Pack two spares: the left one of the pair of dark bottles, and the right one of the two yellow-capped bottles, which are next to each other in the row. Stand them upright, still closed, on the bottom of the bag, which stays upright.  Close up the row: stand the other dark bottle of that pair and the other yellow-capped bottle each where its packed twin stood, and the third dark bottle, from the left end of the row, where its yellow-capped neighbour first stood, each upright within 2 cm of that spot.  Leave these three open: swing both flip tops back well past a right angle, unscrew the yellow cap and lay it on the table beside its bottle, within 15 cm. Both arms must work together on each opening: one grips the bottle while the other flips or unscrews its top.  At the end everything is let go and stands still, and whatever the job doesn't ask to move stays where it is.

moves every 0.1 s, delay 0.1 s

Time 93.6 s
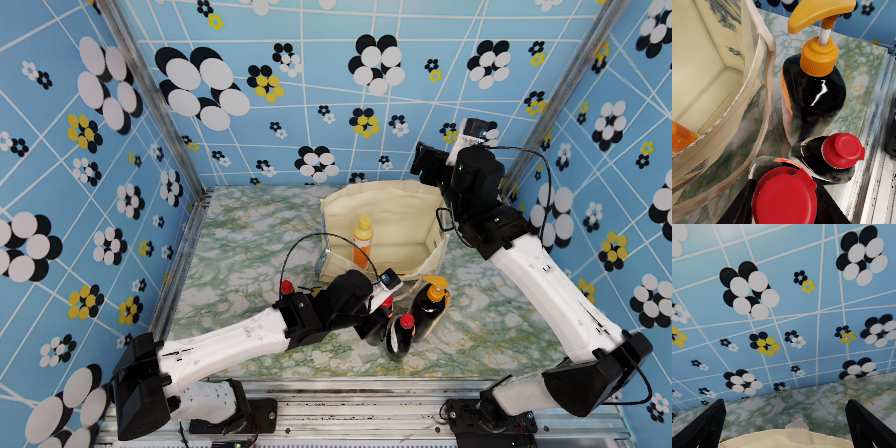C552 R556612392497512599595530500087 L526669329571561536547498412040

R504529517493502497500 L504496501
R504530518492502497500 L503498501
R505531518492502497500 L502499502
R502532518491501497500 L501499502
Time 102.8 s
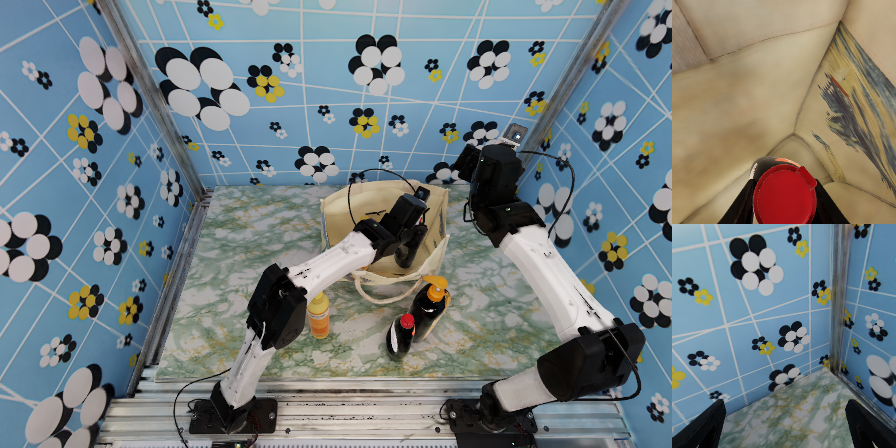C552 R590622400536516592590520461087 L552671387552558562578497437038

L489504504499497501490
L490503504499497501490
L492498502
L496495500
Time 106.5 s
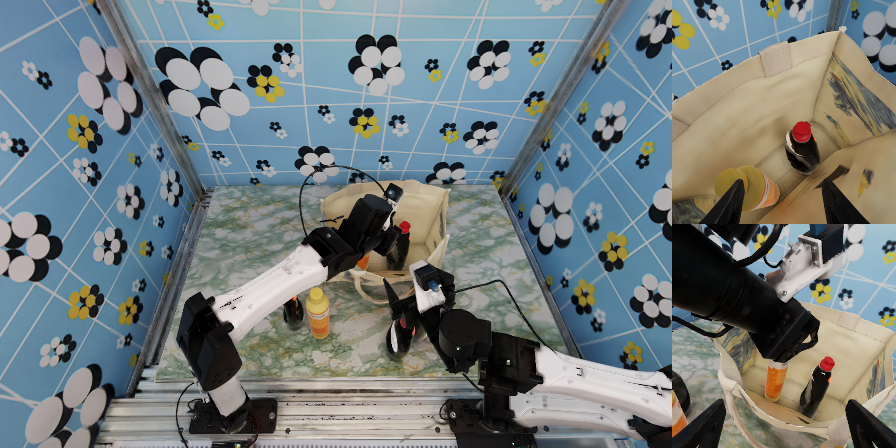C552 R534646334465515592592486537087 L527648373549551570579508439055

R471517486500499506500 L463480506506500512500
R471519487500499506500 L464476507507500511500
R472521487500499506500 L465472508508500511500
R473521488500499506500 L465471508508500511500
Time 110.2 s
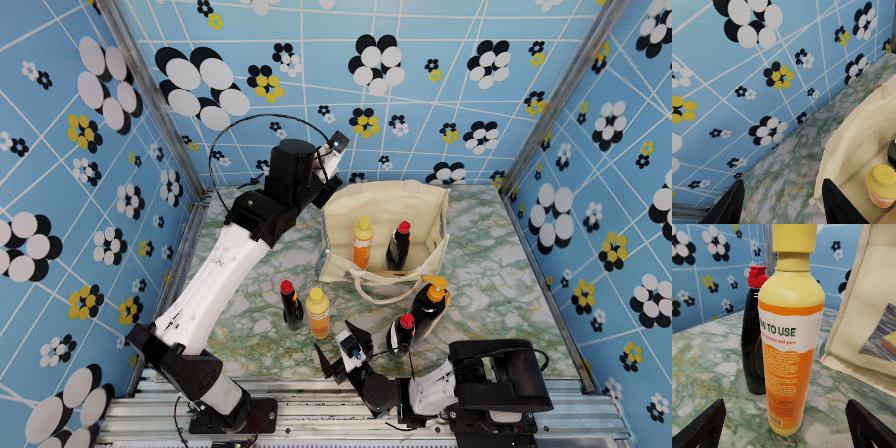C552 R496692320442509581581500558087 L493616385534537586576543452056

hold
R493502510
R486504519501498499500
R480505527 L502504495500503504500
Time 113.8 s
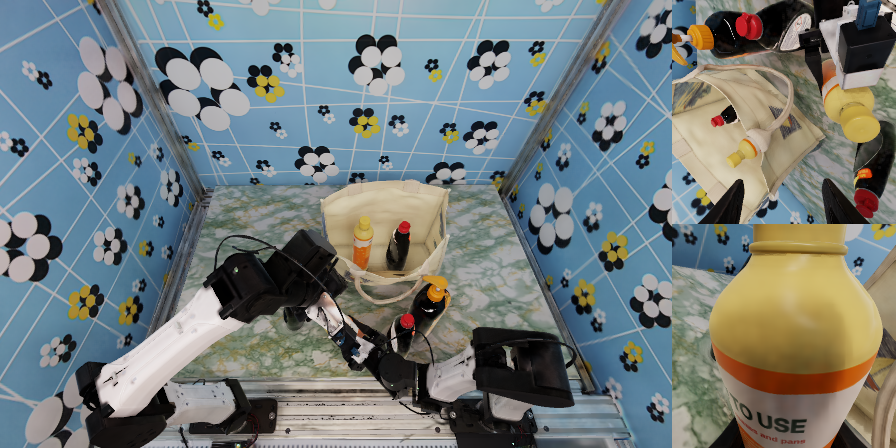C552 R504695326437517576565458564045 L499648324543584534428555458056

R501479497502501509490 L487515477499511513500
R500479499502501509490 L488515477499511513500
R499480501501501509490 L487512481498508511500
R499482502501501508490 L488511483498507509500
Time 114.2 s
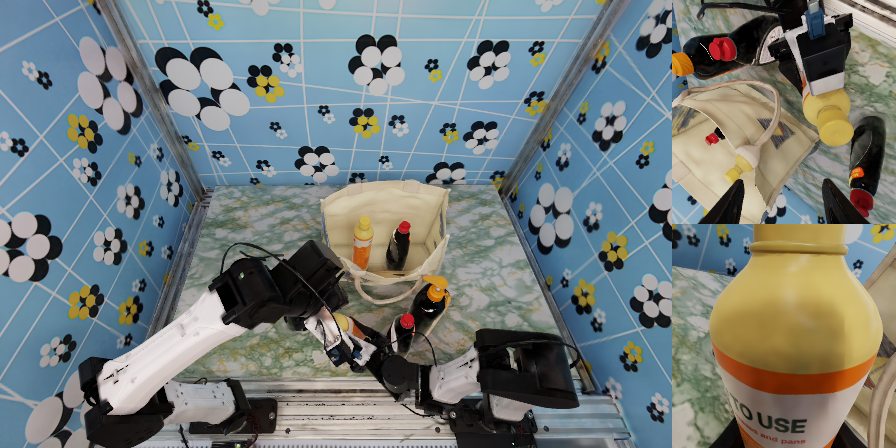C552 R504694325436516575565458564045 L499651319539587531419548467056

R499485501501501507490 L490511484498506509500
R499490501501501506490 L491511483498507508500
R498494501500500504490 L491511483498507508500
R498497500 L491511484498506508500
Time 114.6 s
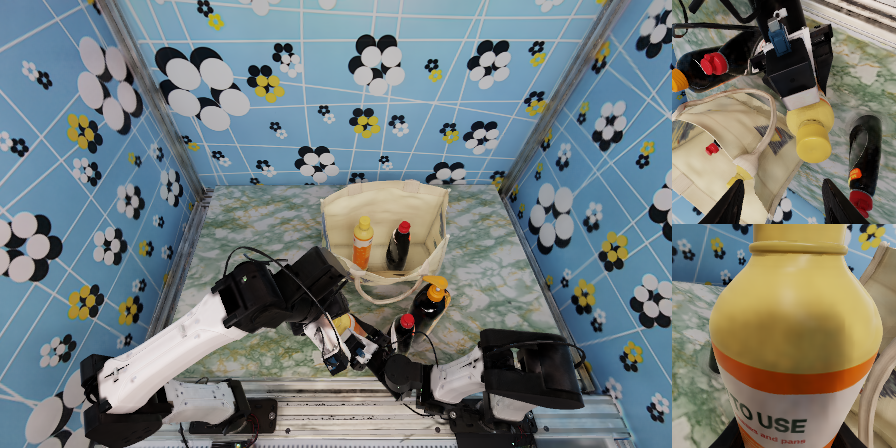C552 R505690325437511576568461562045 L499652316538588529415545472056

R498501500 L491509485498505508500
R498502500 L490508488498503507500
R498502500 L489507491498502506500
R498502499 L490507492498501505500
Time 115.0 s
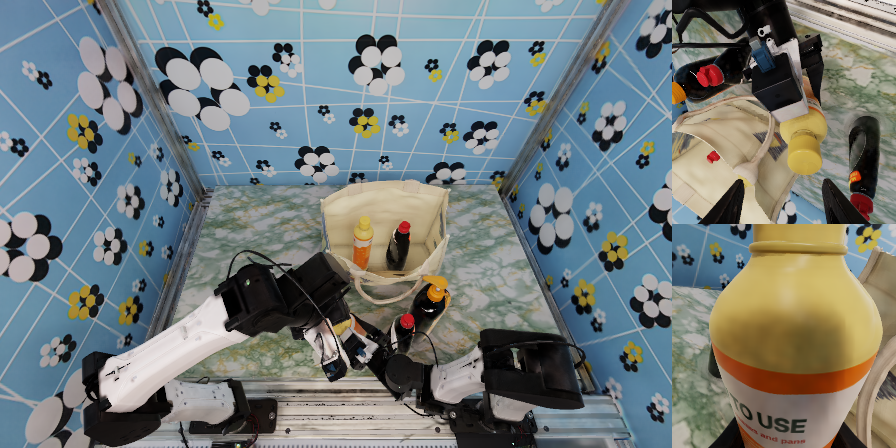C552 R505690325437510577569462562045 L499653314536589528413543475056

R498502500 L490507492497501505500
R498501500 L490507492497501505500
R499501500 L491505493498501504500
R499501500 L494504494499501503500
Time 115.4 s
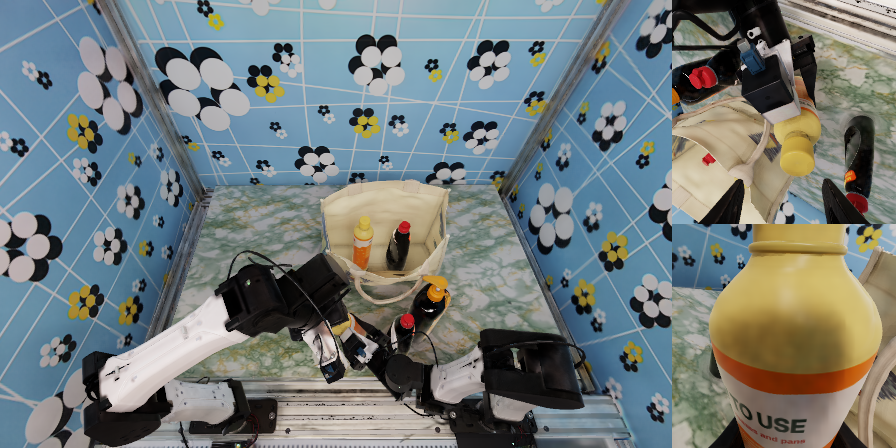C552 R504690325436510576568462563045 L498654313534590526412541475056

L496501496
L498500499
hold
hold
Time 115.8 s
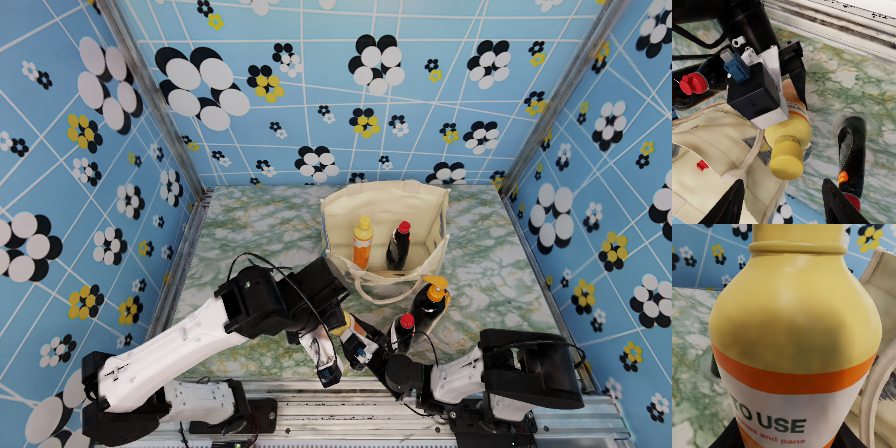C552 R504690325436510576568462563045 L496655312532591525411538476056

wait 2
L503510507497497503500
L505520513494495507500
L507525513494495507500
L508525510495497504500
L507516505497499500500
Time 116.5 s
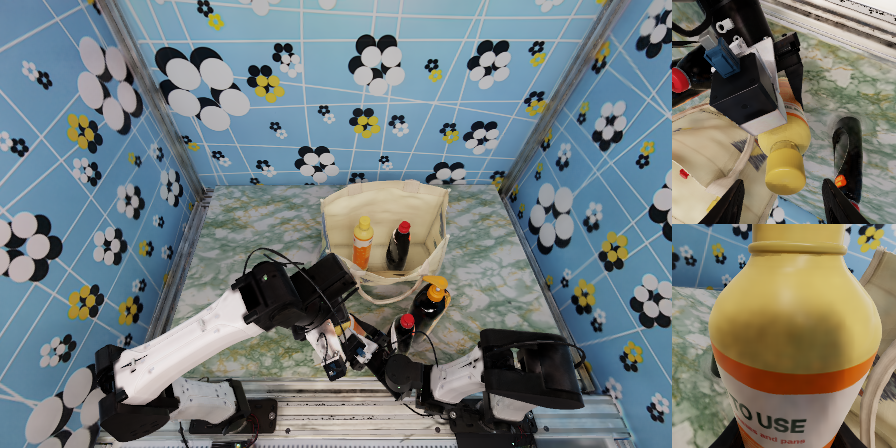C552 R504690325436511576568462563045 L497660315525594523409531471056

L507509504
L507503503
L506502501
L505500501499500498460
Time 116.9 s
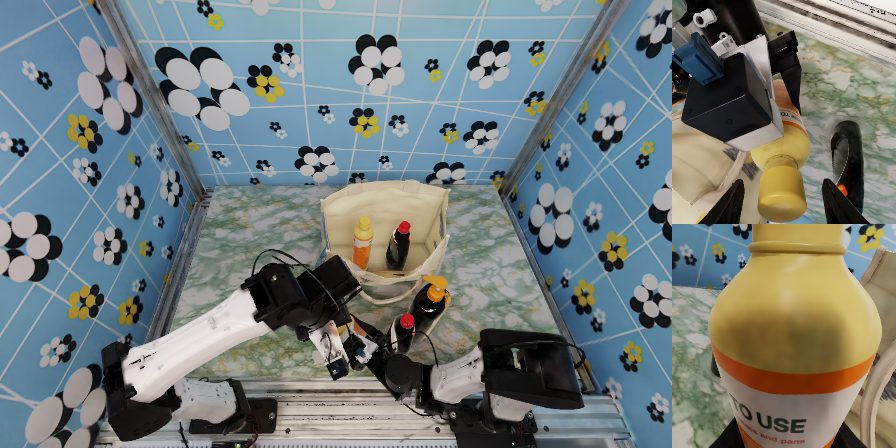C552 R504690325436511576568462563045 L498664316524594523410531470056

L504501500499500499460
L504501500499500499463
L504501500499500499471
L504501500499500499471
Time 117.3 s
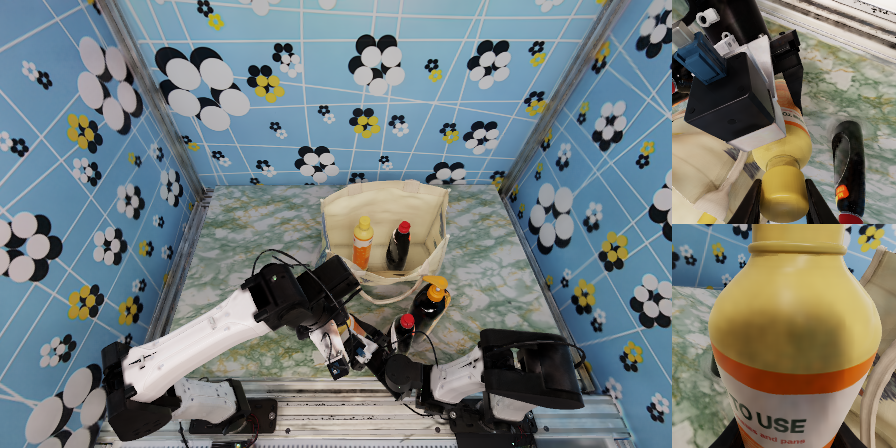C552 R504690325436511576568462563045 L498664316525594523410531470030

L504501500499500499471
L504501500492478493490
L504501500485456488490
L503500500480438483490
L503500500477428480490
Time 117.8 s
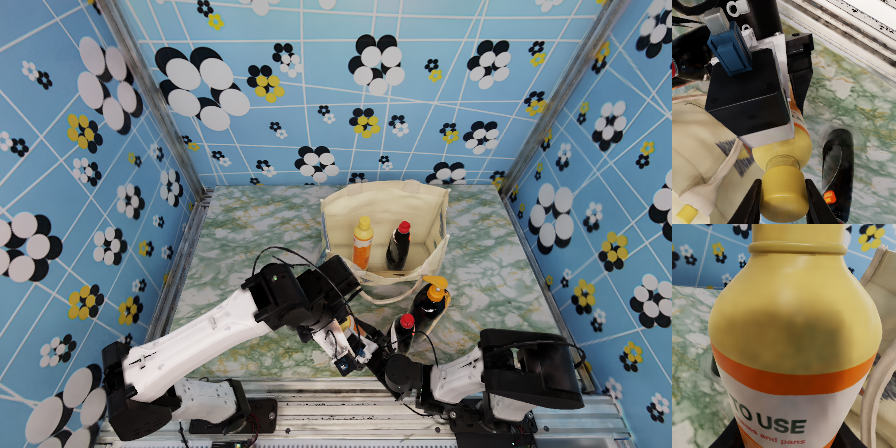C552 R504690325436511576568462563045 L498664316525594522420533450030

L503499500476424479490
R500500500 L503499500476422479490
R500501500 L503498500476421479490
R500502500 L503498500476420478490
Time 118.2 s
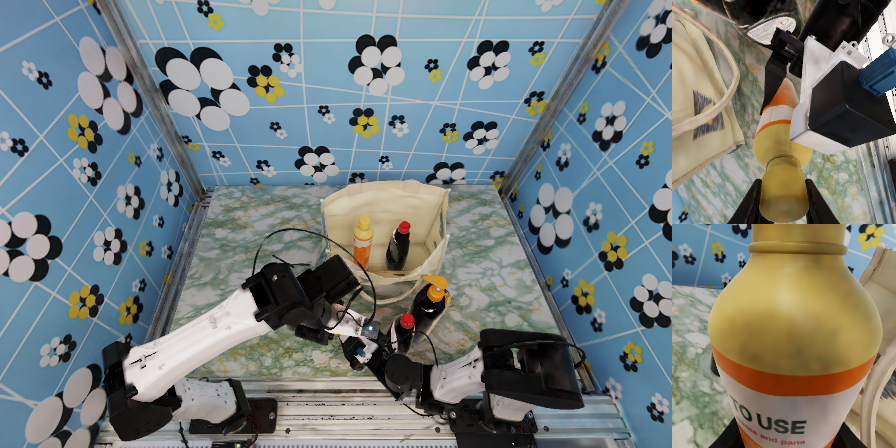C552 R504690325436511576568462563045 L498664318527594520480526406030

R501502500 L503497501476420478490
R501502500 L504497501476420478490
L504494501481434481490
R500499500 L504492501485448485490
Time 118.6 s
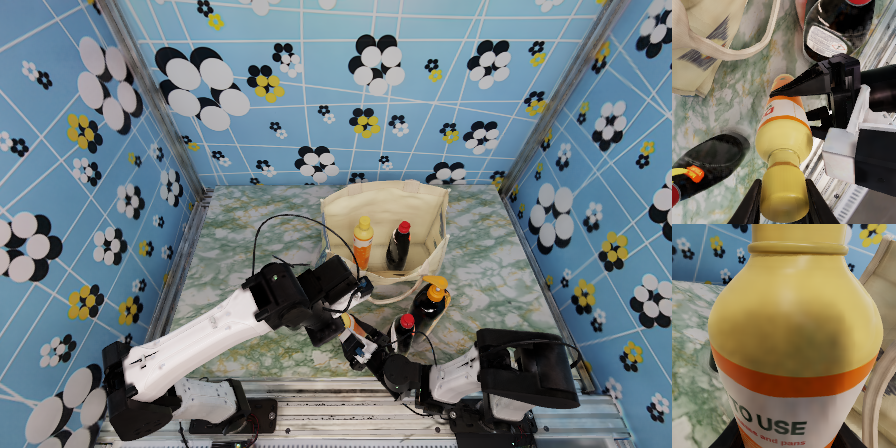C552 R504692326437512576568461562045 L496664318528594520553502415030

R501499499 L503489500489460488490
L502486500491466489490
R501501499 L499482499492470491490
R502504499 L497480498493471492490
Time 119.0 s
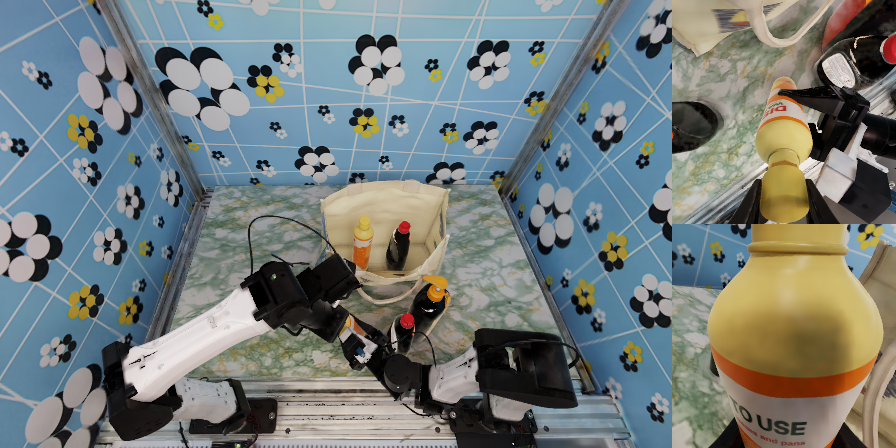C552 R504691326436510576569463562045 L496663318530593520582485445030

R502506499 L495477497496476489490
R503507499 L494477497499480486490
R504504493498501502490 L481484492500491492490
R506501486496503507490 L469490487499501498490
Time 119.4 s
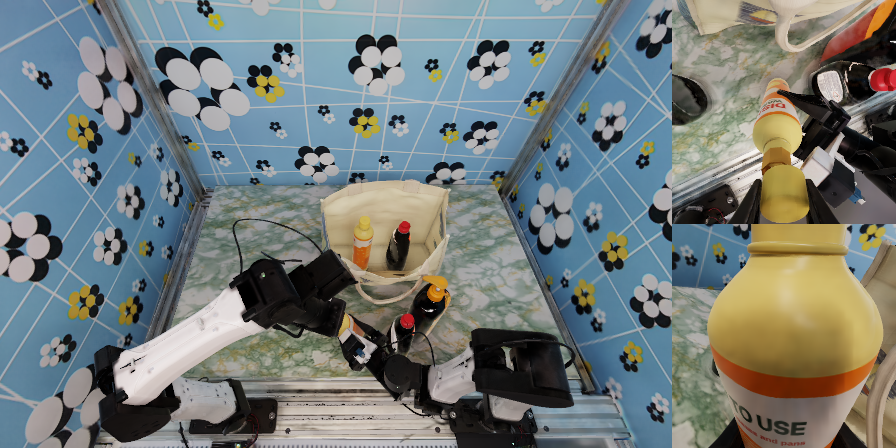C552 R504692325435510576568463563045 L495658316536591522590473465030

R507499482493505511490 L465512489499507505490
R508499479491505514490 L466530495499510509490
R509499484491506513490 L473533498500511510490
R511499488490506513490 L481533502501510508490
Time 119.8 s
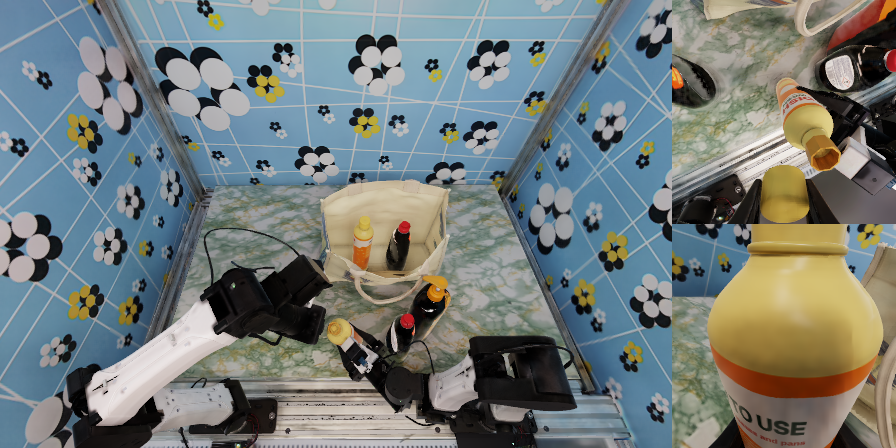C552 R503691319435509575571471564045 L486662313535592517589473463030

R510499489490505513490 L488532505502509506490
R510498488490504513490 L488537507502508506490
R509498491492503510490 L493524508503506504490
R507495495492501509490 L495524508503505504490
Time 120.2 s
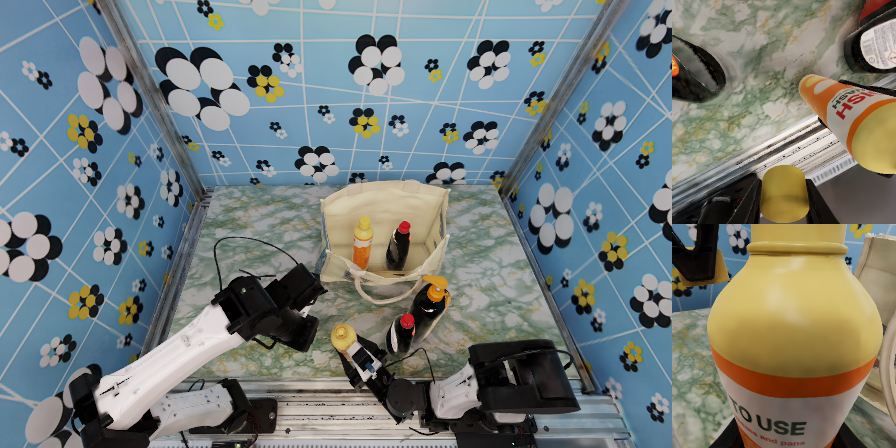C552 R504691315436508576574484565045 L481675313528595512589480458030

R506493498492499509490 L496527509503505504490
R504492498492497508490 L492538508502505507490
R504497498493496505490 L493528508502504505490
R504500507495498503490 L496528509503504505490
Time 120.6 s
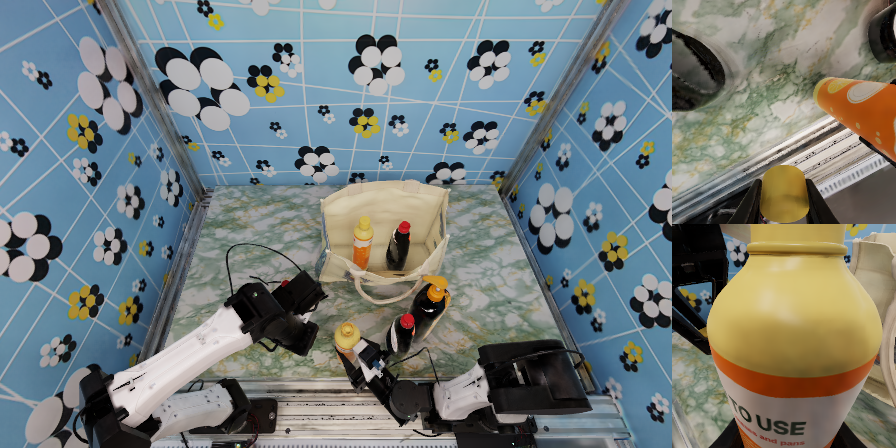C552 R504688313434506574574496567045 L479685314523597509588483455030

R505501517497501502490 L497531510503504505490
R506499525497504502490 L494540508502504507490
R505499518498503502490 L495530508502503506490
R502506508498501500490 L497529510503502505490
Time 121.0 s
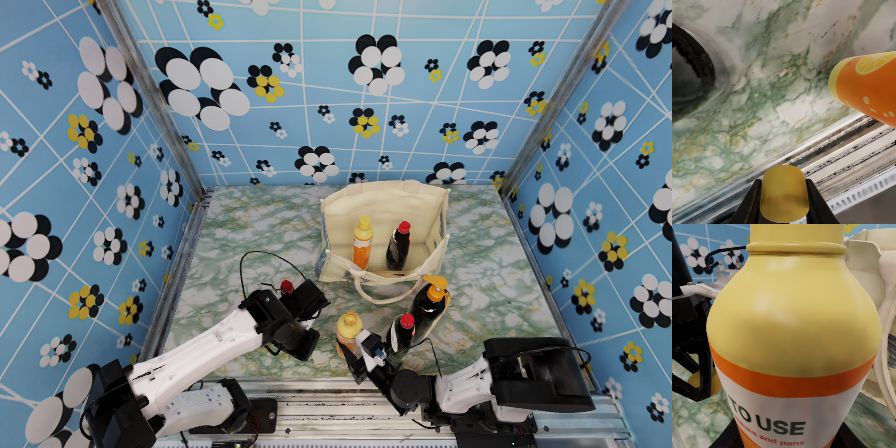C552 R505687319435506576576499565045 L478697314519598506587486453030

R500512501498499499490 L498528510504502504490
R499516499498499498490 L496532508503502505490
R500516499498499498490 L496528508503502504490
R502510499 L496521508503501503490
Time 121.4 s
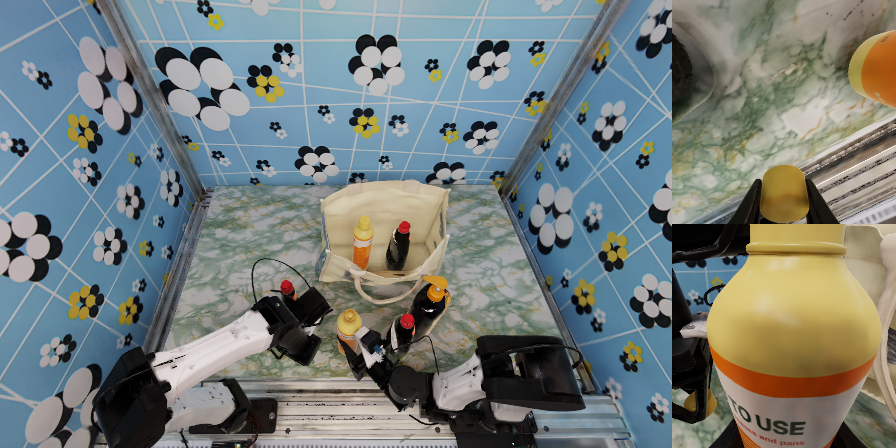C552 R505691321436508576576497565045 L478707315516599504587488451030

R502503500 L495516507503501503490
R503501500 L494513504503501504490
R503501499 L493512503502501504490
R503502500 L492511502502501505490
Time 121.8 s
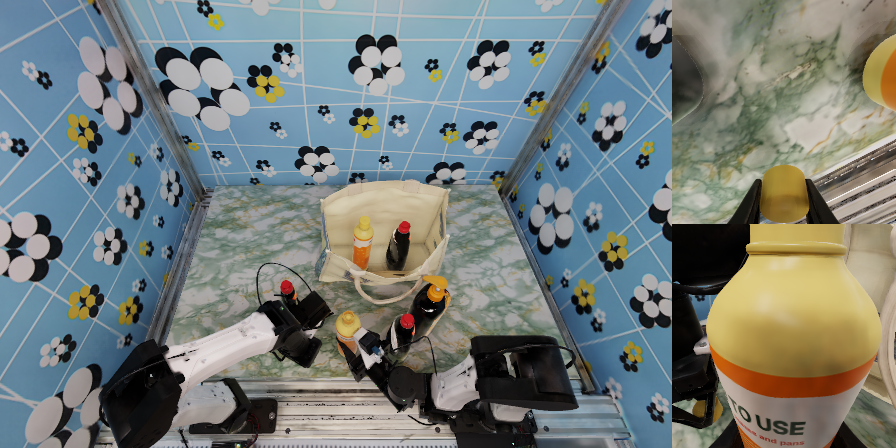C552 R505691320435508576576497565045 L478712315515599504586489451030

R504503500 L492510502501501505490
R503503500 L492509501501501505490
R503502500 L491509501501501505490
L491507501502501505490
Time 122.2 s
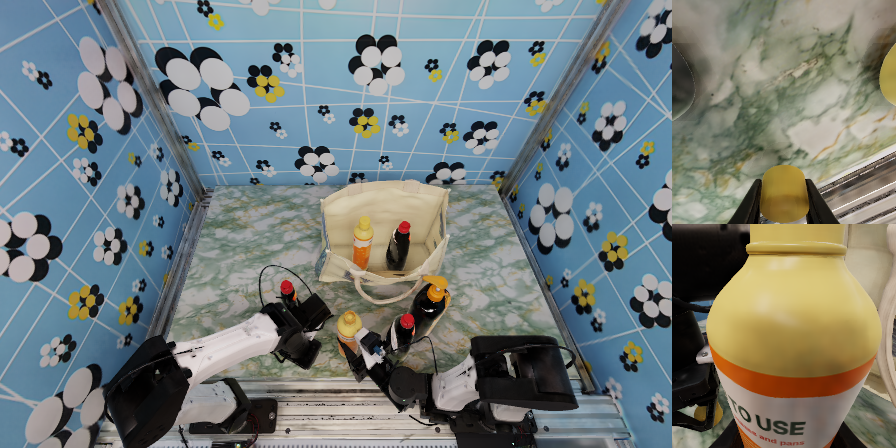C552 R505692320435509576576498565045 L478715315514599503587489451030

L492505502502501504490
L493502502502501504490
L493501502502501504490
L493501502502501504490
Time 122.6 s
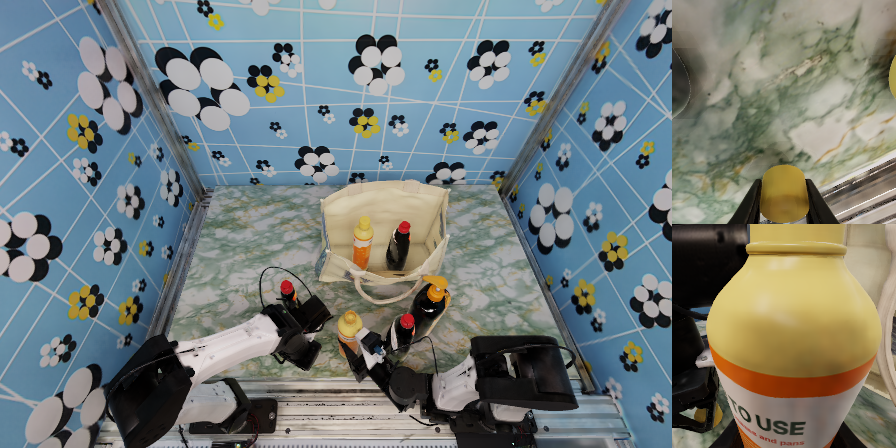C552 R506692320435509576576499565045 L478717314514599503586489451030

L493501502502501504490
L493501501501501504490
L494501500501500503490
L496501500
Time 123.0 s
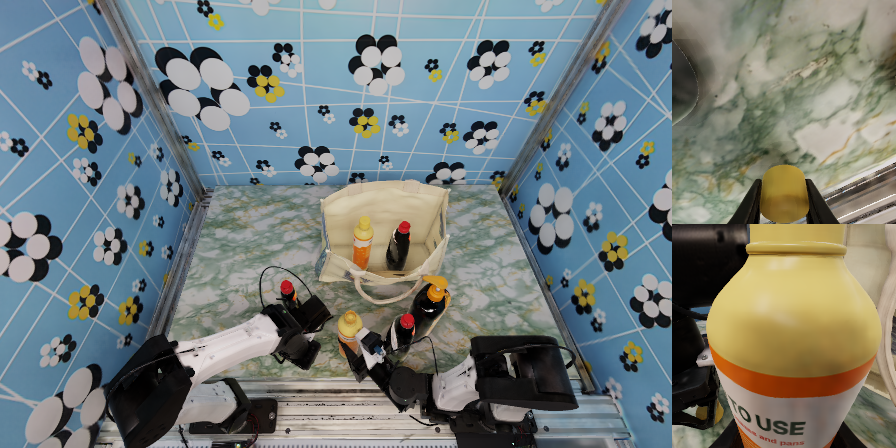C552 R506692320435509576576499565045 L477717315512599505586492450030

L497501499
hold
hold
hold
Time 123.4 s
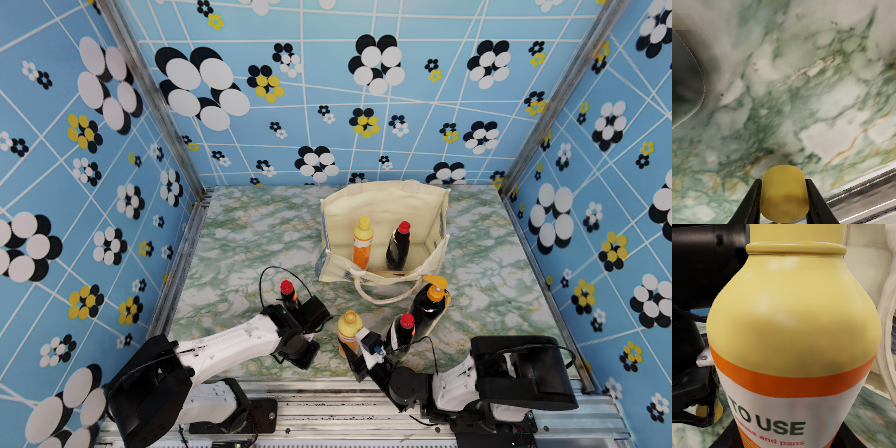C552 R506692320435509576576499565045 L476717315511599505587493450030

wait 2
R500504500 L501504500
R499507500 L501508500
R500509500 L501509500
R500510500 L503508502
R500506500500500499535 L505504503501500498521
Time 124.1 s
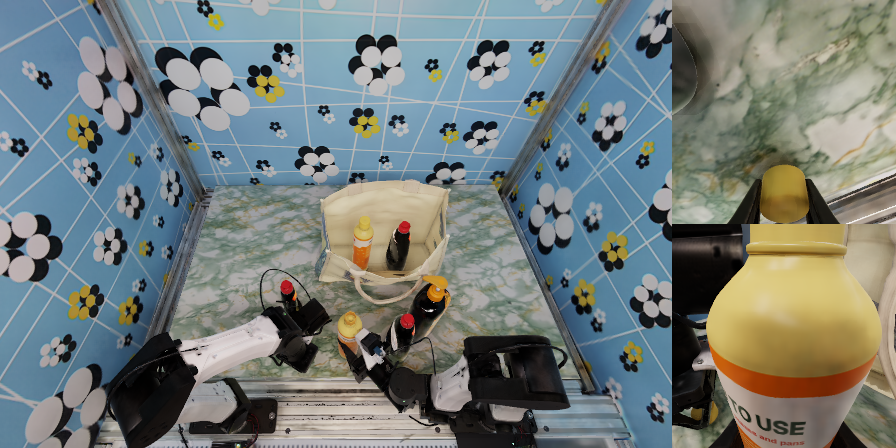C552 R506694320435509576576499565045 L475719314509600504587494450030

R500503500500500500535 L505501504501500498521
R500503500500500499530 L504500503501500498519
R500514500499500493500 L504500502
R501521500499500489500 L504500502
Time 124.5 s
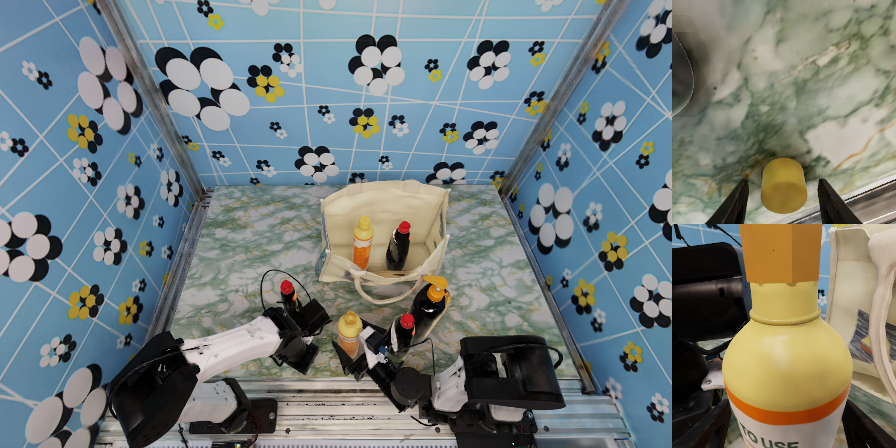C552 R505689320435502576576506565079 L475720314509599504587494450049

R501523500499500488500 L503500502
R501523500499500488500 L502500501
R508522493499501488500 L499494498499500500500
R515521487499502489500 L497487496498500501500
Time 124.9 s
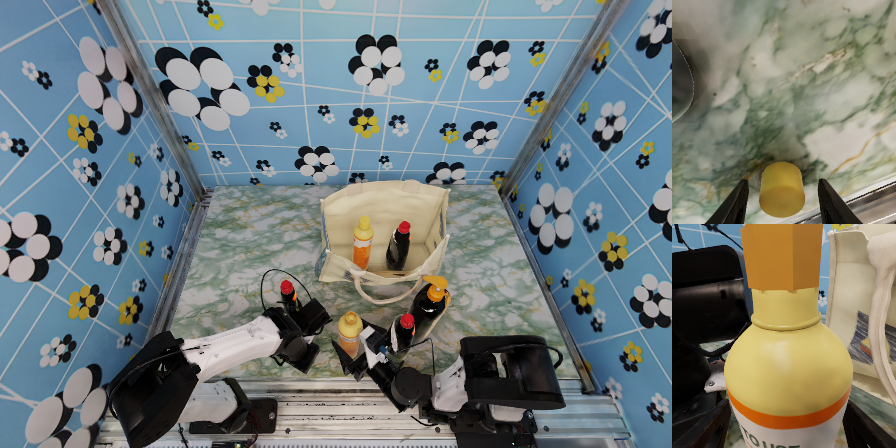C552 R505689320435502576576505565079 L476720315510599505587493450050

R523518482499503490500 L494479494497500502500
R526513479499503492500 L493471493497500503500
R526512481499504493500 L497461495498501499500
R525514482499504492500 L500455496498501497500
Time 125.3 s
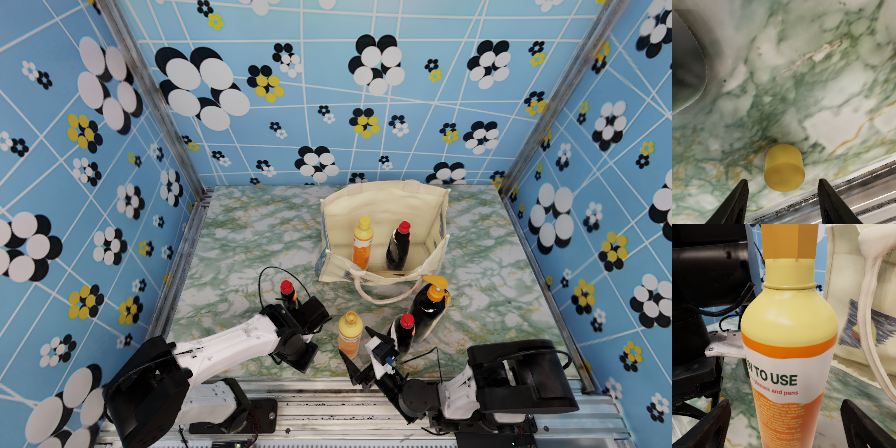C552 R510691315436505576577503564079 L474715314509600503587494450050

R520516488500503491500 L500463496498501497500
R516515491499502492500 L505464501499501494492
R512514491499501492500 L509465505500500491492
R509513488498499492500 L515459511502500487495
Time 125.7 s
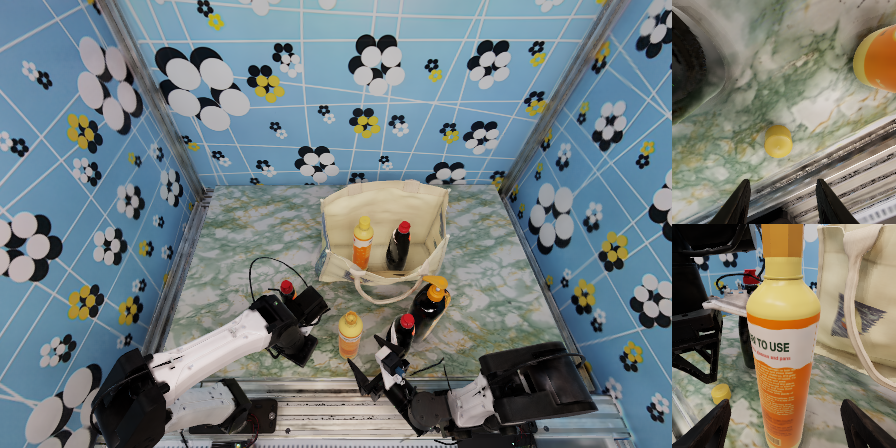C552 R515692310437506577578502563079 L476704315513599503586490450044

R508514490499499492500 L515463510503500488500
R507515493498500492500 L516463511503501487492
R506516494498500491500 L518463512503501485492
R505513493497499492500 L521458517504500483500
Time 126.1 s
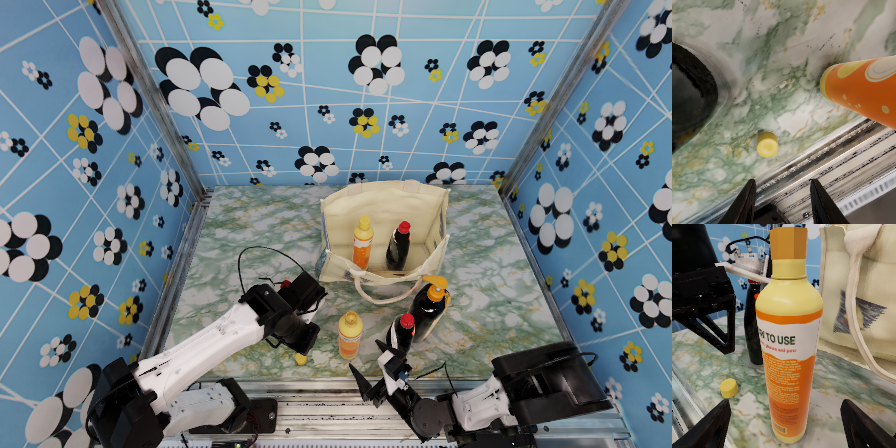C552 R515692307436508577577504564079 L480694318524597506585482451037

R503512495498499493500 L518464513504500485500
R502512496498499493495 L520464514504501485495
R501513497497500492495 L522463515503501484495
R500510497496499493500 L525457520504500482500
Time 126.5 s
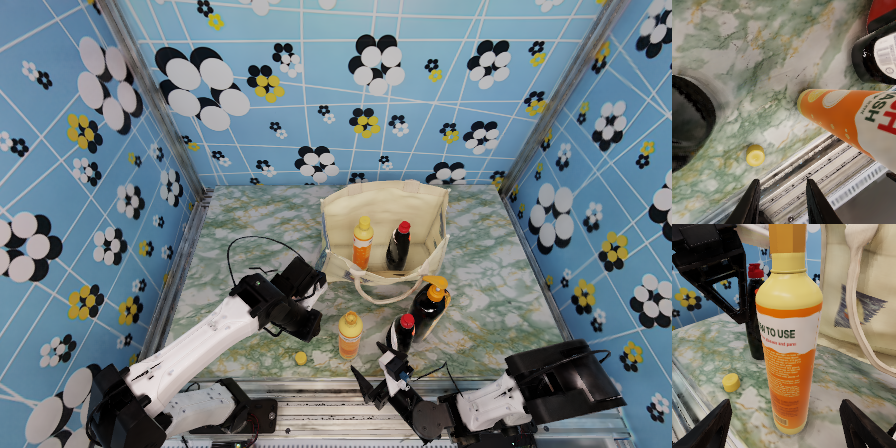C552 R516692307436511576577505564076 L484686323536593509583472452031

R500508498495500493500 L530456521503501481500
R501511499495500492500 L532457519502501481500
R501513500495500491500 L532461517502502482500
R502514501495500490492 L534461515501502482500
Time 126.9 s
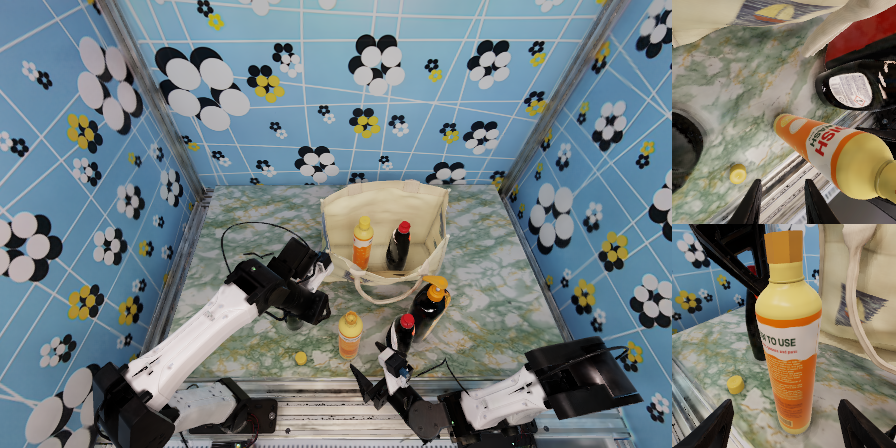C552 R515690306436514576577510563075 L492675329550586511578461452030

R502513501494500490492 L536460513501502482500
R503511502494501491500 L535461512501501483500
R504511503493501490500 L539461508501503483500
R505512503493502489500 L542461503501505483500
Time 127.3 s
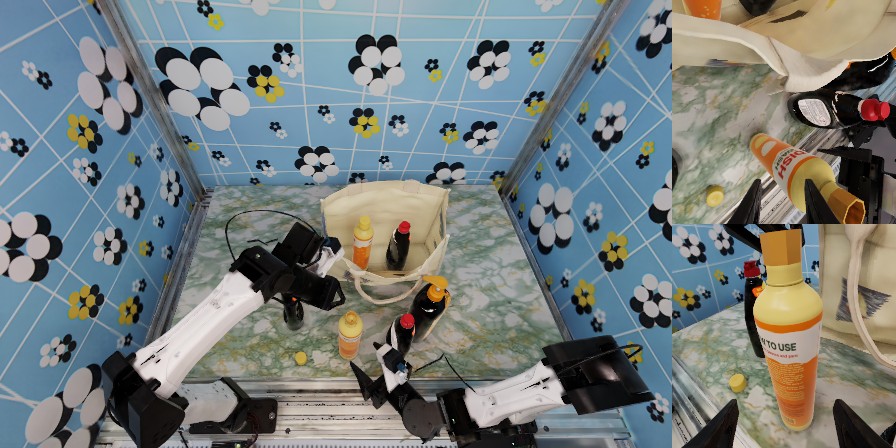C552 R515689307437519576578512561068 L500667333561579510572450452030

R505512503494501490500 L536468500501505486500
R506512502493502489492 L523476500501503490500
R508511502492503489492 L513482501502501493500
R509506502491504489492 L509484502502501494500
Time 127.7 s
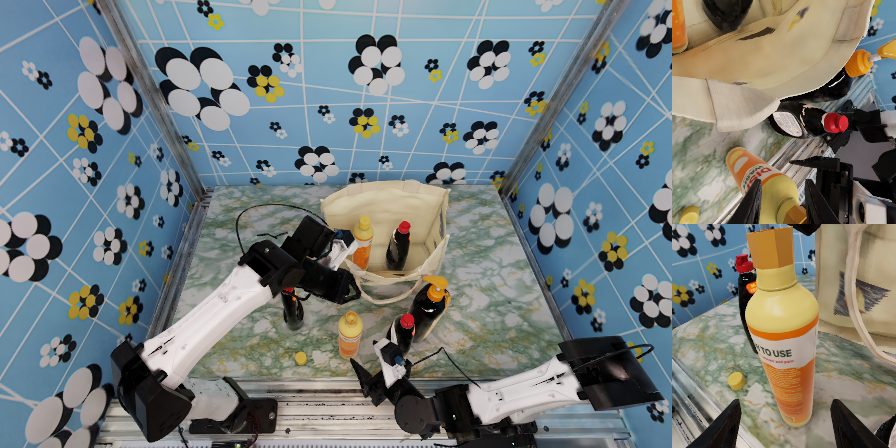C552 R515689308440526576580515559062 L508662333567574507566444450030

R511505502490504489500 L508485501502501494500
R515507502489505487494 L508485502502501495500
R517508501489505486500 L508486502503501495500
R521507500489506485500 L507488502503501495500
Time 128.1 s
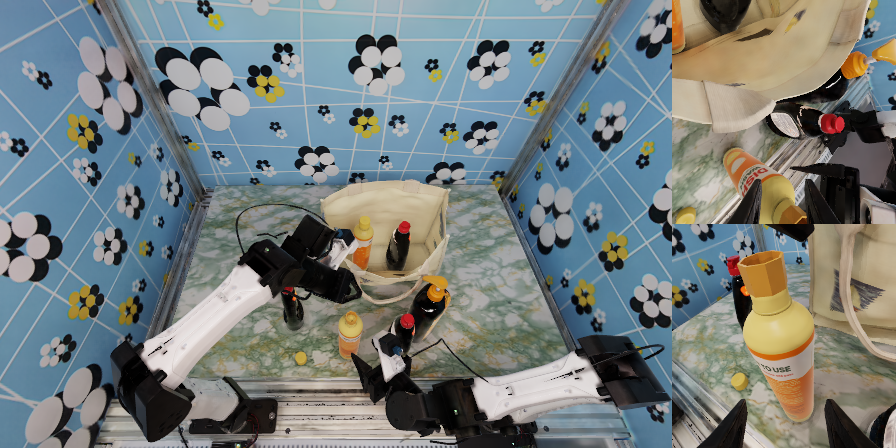C552 R514685308443534575582519553054 L508661333569572507565443450030

R524506500489507485500 L504493500502501497500
R528505500489508485500 L502496499
R531504501490509485500 L500497499
R536502502491510484500 L500497499
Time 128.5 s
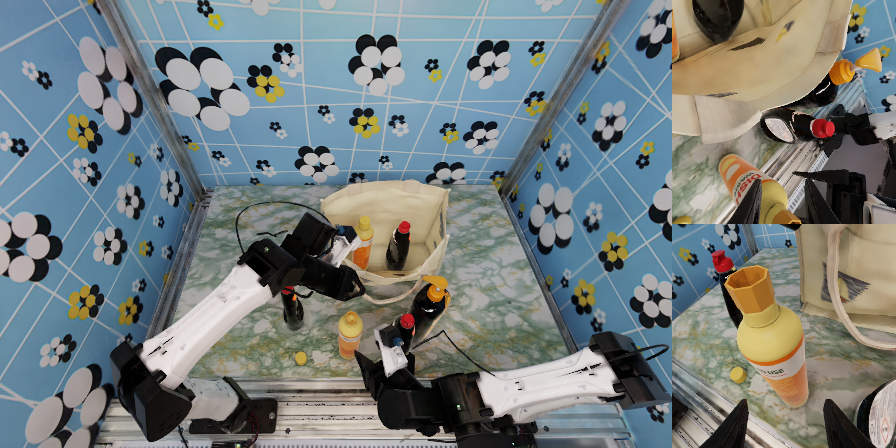C552 R517682308450545574586520546053 L510659333571570507563442449030

R539500502492511484500 L499498500
R544497504494513484500
R547496505496513484500
R541501505498510485500
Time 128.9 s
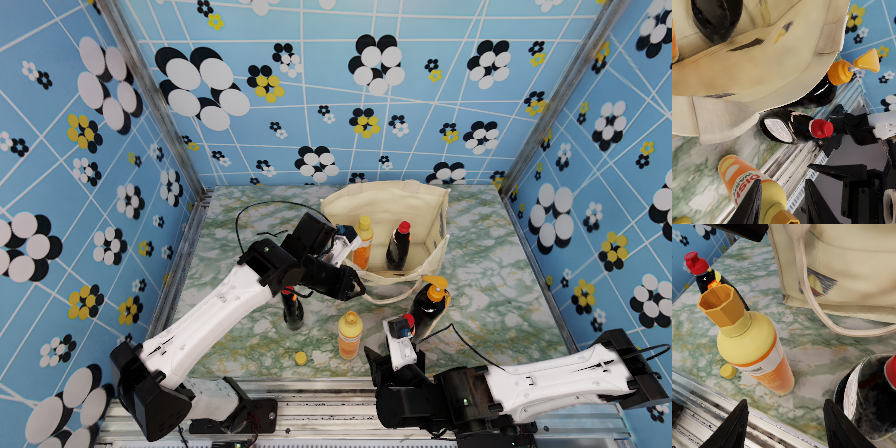C552 R523678308460554574591520535053 L510659333571570508563442448030

R540501506502510486500
R538500507505509488500
R536495508506509489500
R533493508507508490500
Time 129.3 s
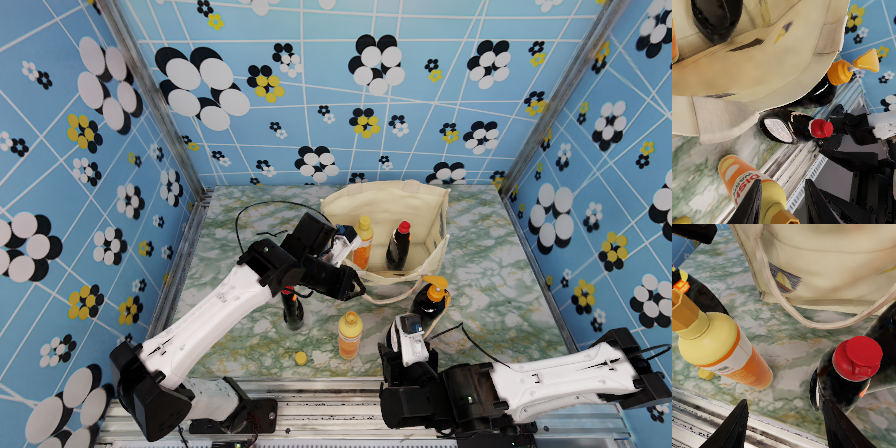C552 R530677309470558576595515526053 L510658333571570508563442448030

R528492507507506491500
R526493506508505491500
R525494506509504490500
R524494505509503489500
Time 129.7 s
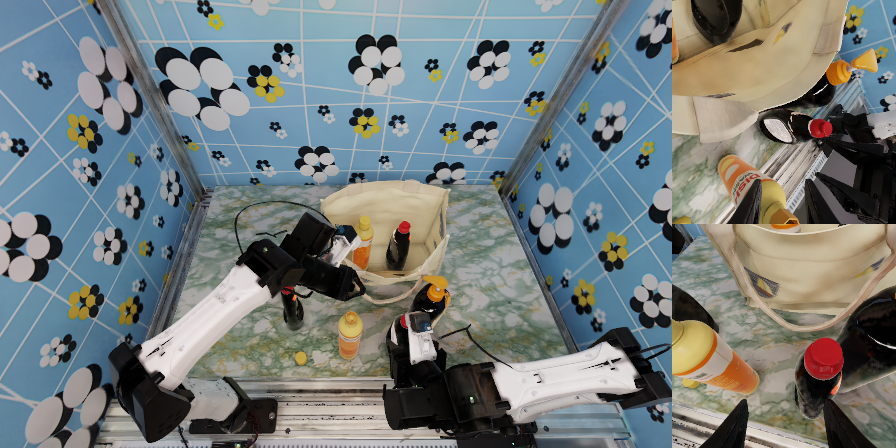C552 R535676310476557579597513520053 L510658333571570508563442448030

R524494505510503488500
R523494505510503487500
R519495505509502488500
R516495505507502490500
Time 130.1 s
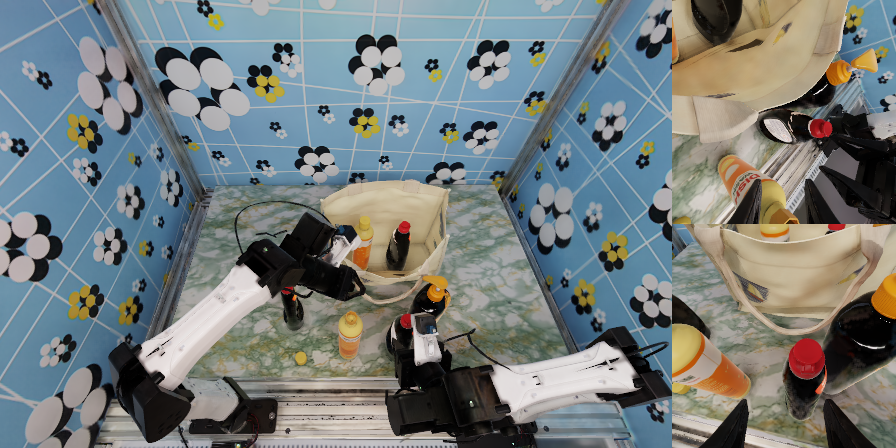C552 R538676311480554582598510518053 L510658333571570508563442448030

R514494504506501491500
R513495504506500491500
R513495504506500490500
R512495503506499490500
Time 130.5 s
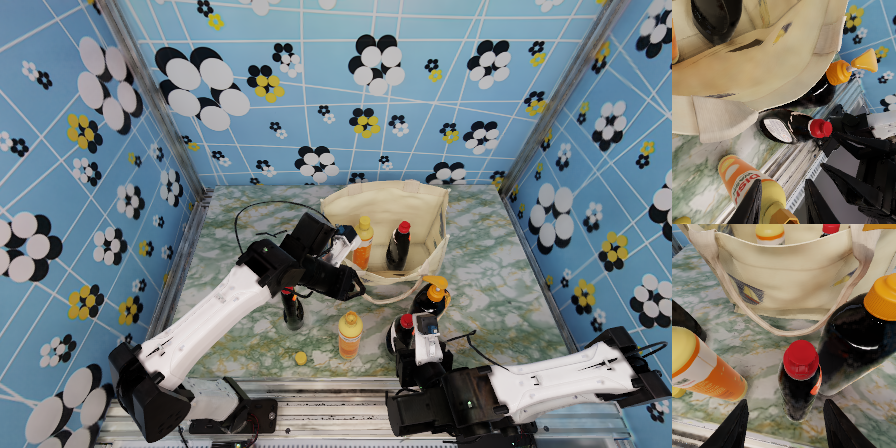C552 R539676311481553583598509517053 L510658333571570508563442448030

R511496503505499491500
R510497502504500493500
R508498502502500494500
R505499501501500496500
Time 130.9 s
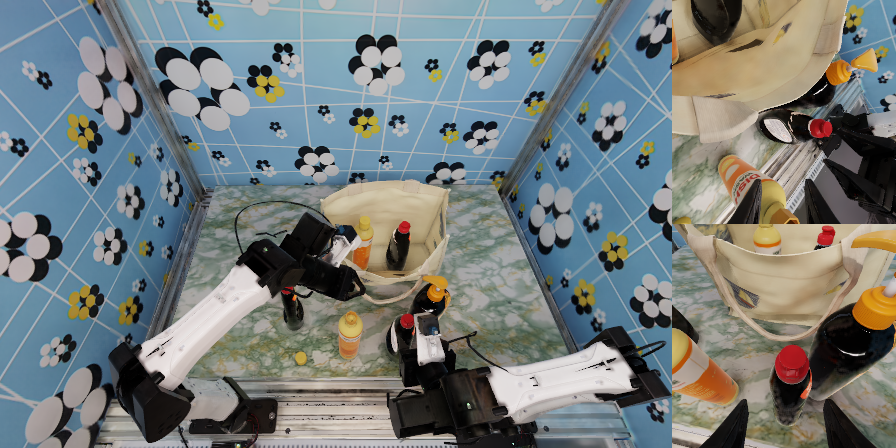C552 R541675312484551585598503517053 L510658333571570508563442448030

R503500500
hold
hold
hold
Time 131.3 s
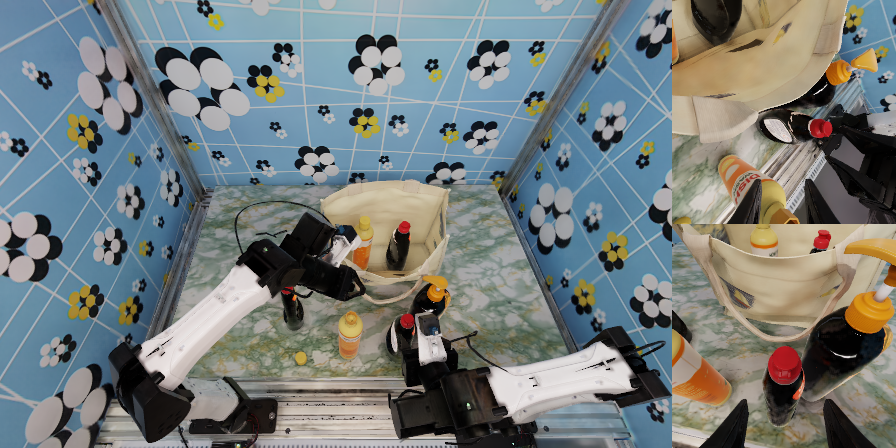C552 R542674312485550585599500517053 L510658333571570508563442448030

hold
R495505502496499501500
R490509505493498502500
R489512509491497501500
R491514511491496499500
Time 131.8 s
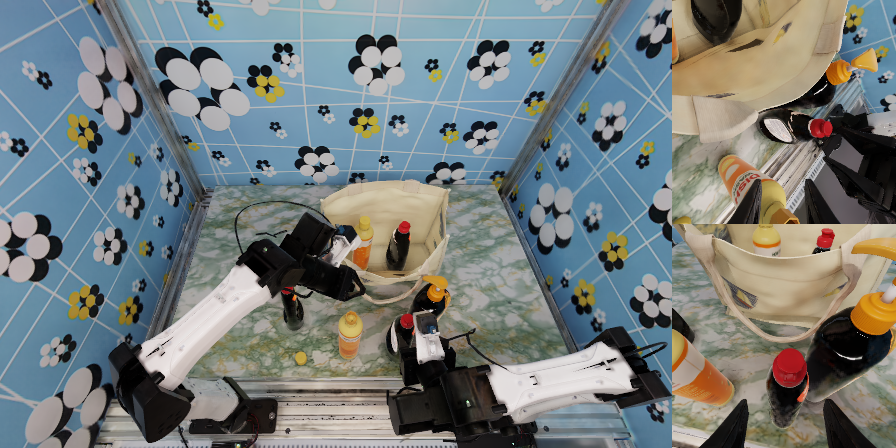C552 R540674313485552584599501517053 L510658333571570508563442448030

R492516512492496498500
R491515513494496499500
R491515513496496501500
R491515512497497502500
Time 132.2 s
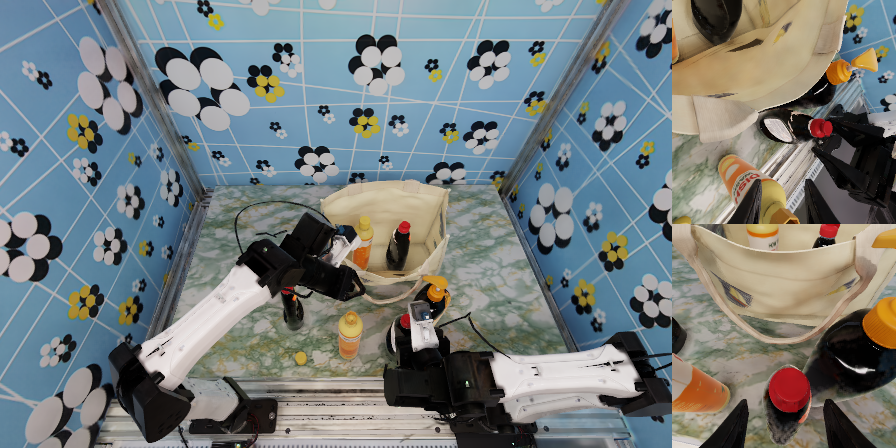C552 R540677318486556582599500517053 L510658333571570508563442448030

R492513510497497503500
R492512510497498503500
R495511508497498502500
R496510507497498502500
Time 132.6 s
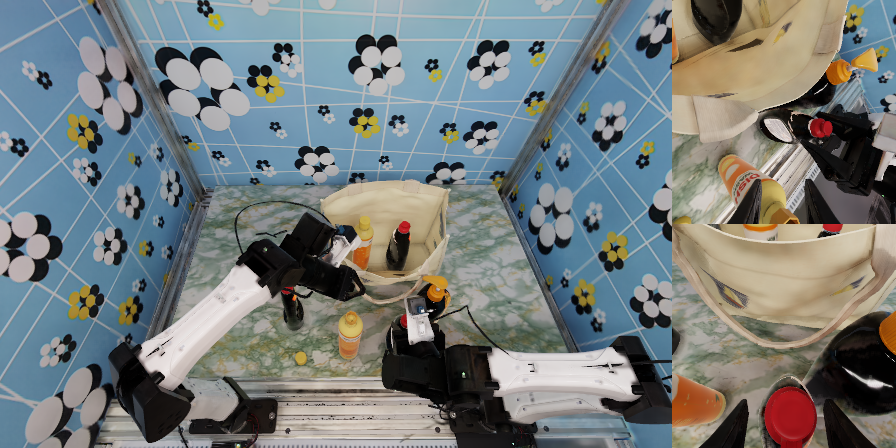C552 R539680322487556582599500516053 L510658333571570508563442448030

R497508503497498502500
R496506501498498503500
R496505500498498503500
R497505500498498502500
